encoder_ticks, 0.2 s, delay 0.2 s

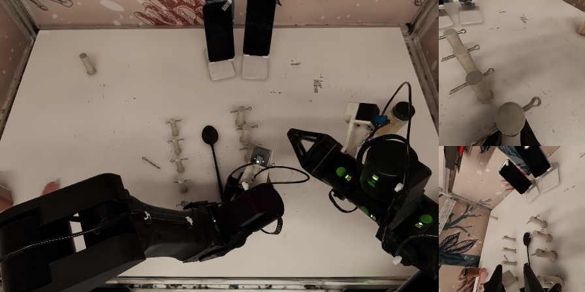R joints 35 57 22 18 0 58, 280 -107 191, 78 55 -31, 9 -58 -81, 24. L joints -66 110 44 28 -34 -27, 259 -55 50, 77 -37 -52, -41 -91 5, 19. Camera 9 30 700, 44 1 -90, 1 -100 -1
2441,2699,2302,2248,2046,2705,24,1296,3295,2551,2363,1666,1739,19

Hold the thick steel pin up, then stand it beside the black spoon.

2441,2699,2302,2248,2043,2705,25,1289,3346,2561,2365,1599,1712,0
